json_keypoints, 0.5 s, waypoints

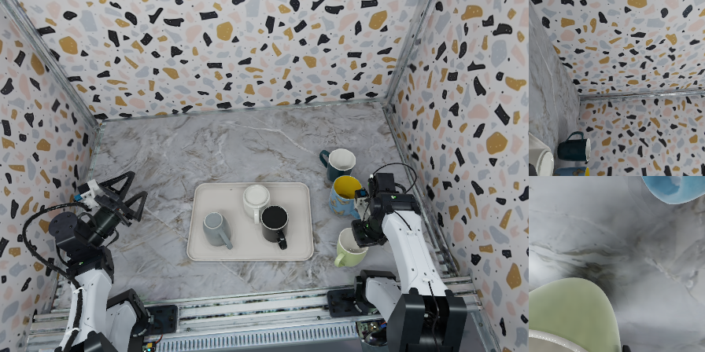R 145 -324 94, 9 -1 -100, 9 -100 2, 7. L 279 267 248, 83 -56 1, -2 -3 100, 95. Camera -171 -40 943, 54 -2 -84, -8 -100 -2
{"right": {"points": [133.7, -323.0, 213.1, 143.8, -310.4, 93.4, 146.1, -337.5, 93.8]}, "left": {"points": [179.2, 333.8, 247.4, 277.6, 265.5, 305.3, 280.4, 268.6, 190.7]}}

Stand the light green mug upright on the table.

{"right": {"points": [143.2, -324.6, 204.9, 167.3, -317.2, 87.1, 169.2, -337.1, 88.0]}, "left": {"points": [179.5, 333.9, 242.9, 280.4, 268.5, 299.6, 279.3, 267.8, 185.0]}}
